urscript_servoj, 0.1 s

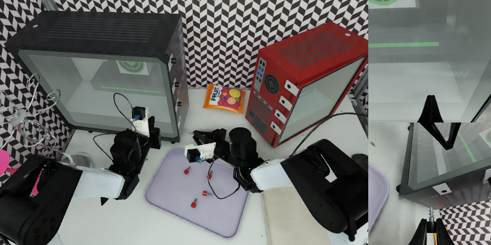R joints 30 123 57 55 -19 -69, 444 26 103, 63 75 -19, 43 -13 90, 13. L joints -20 106 40 60 -11 -1, 470 169 151, 98 -16 -12, -16 -99 0, 0. Camera 2 -2 725, 62 9 -78, 5 -100 -8
servoj([0.5292, 2.1436, 0.9956, 0.9608, -0.3337, -1.2122]) # right
rq_move(219) # right
servoj([-0.3439, 1.8566, 0.7060, 1.0462, -0.1853, -0.0180]) # left
rq_move(255) # left

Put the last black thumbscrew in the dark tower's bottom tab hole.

servoj([0.4932, 2.1943, 1.0467, 1.0423, -0.3530, -1.3652]) # right
rq_move(240) # right
servoj([-0.3428, 1.8632, 0.7191, 1.0399, -0.1869, -0.0166]) # left
